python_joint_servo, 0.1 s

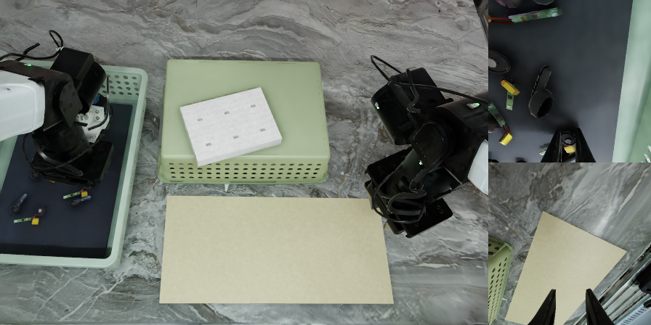R joints 19 80 60 -70 0 85, 210 -231 117, -1 1 -100, -91 -42 0, 30. L joints -16 107 67 -52 0 -4, 302 219 25, -3 1 -100, -20 -98 0, 13. Camera 4 9 712, 43 -6 -90, -3 -100 6
right.servo_j([0.337, 1.395, 1.039, -1.217, 0.005, 1.480])
right.gripper.move(0.030)
left.servo_j([-0.277, 1.862, 1.163, -0.900, 0.006, -0.077])
left.gripper.move(0.013)

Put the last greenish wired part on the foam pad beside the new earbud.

left.servo_j([-0.266, 1.857, 1.169, -0.894, 0.002, -0.084])
left.gripper.move(0.008)
